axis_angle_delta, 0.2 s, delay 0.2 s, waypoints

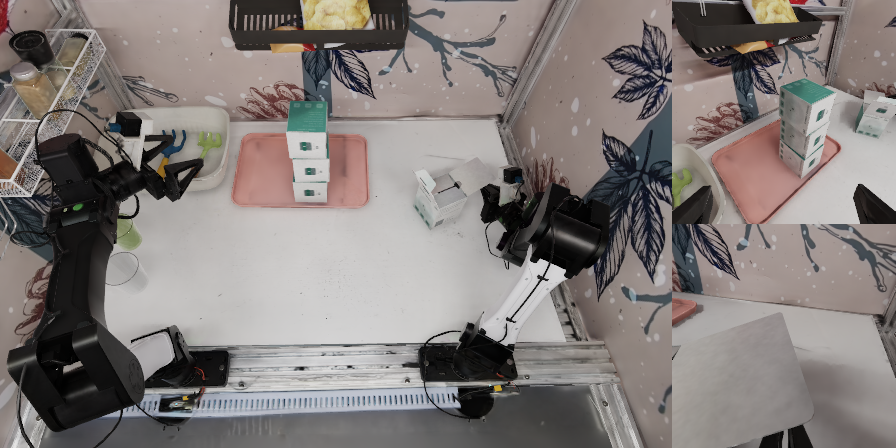R 418 -417 79, 94 26 -23, 27 -96 0, 2. L 331 262 319, 71 -68 -19, -68 -73 2, 88. Camera -172 -15 867, 53 -2 -85, -2 -100 1

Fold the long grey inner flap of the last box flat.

right position: -1.8 3.9 3.4; rotation: 0.82 0.16 -0.55 1.2; gripper: 0.3
left position: 0.0 0.0 0.0; rotation: -0.10 0.99 -0.11 0.2; gripper: 8.9
